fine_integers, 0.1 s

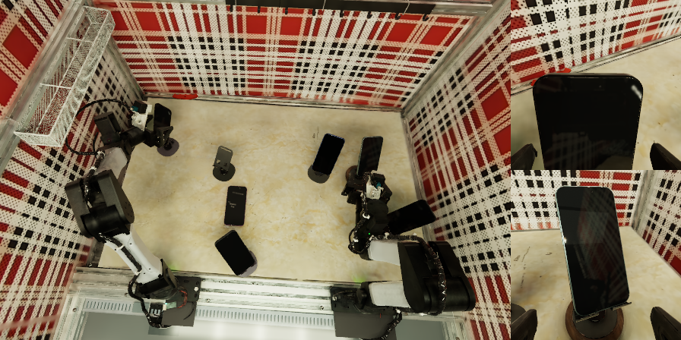R 370 -320 110, 96 -21 -20, -20 -98 6, 94. L 529 409 138, 79 -46 -40, -49 -87 3, 93. Camera 5 40 915, 42 2 -91, 6 -100 1
37046,-31966,11004,22975,-1726,18693,9380,52888,40942,13762,23273,-5893,15091,9343

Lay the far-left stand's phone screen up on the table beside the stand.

37050,-31971,11026,22967,-1733,18701,9380,54088,40912,14026,23449,-5716,15310,9380
